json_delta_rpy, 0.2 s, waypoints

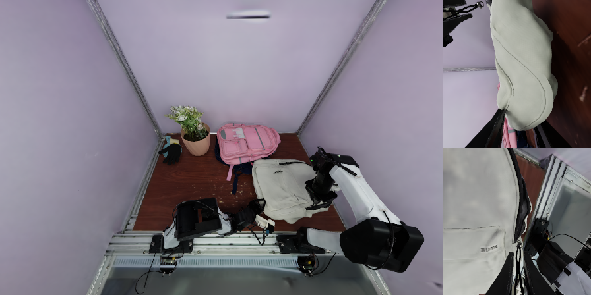R 155 -368 161, -25 -18 -95, -93 -24 29, 13. L 172 -148 69, 58 -77 -26, -19 18 -96, 35. Camera -51 61 790, 64 1 -77, 0 -100 -1

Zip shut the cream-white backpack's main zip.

{"right": {"position": {"x": 4.7, "y": 6.7, "z": -6.0}, "rotation": {"roll": 1.5, "pitch": 0.5, "yaw": -2.0}, "grip": 0.10}, "left": {"position": {"x": -1.9, "y": 5.9, "z": -19.1}, "rotation": {"roll": 6.4, "pitch": -1.3, "yaw": -1.1}, "grip": 0.00}}
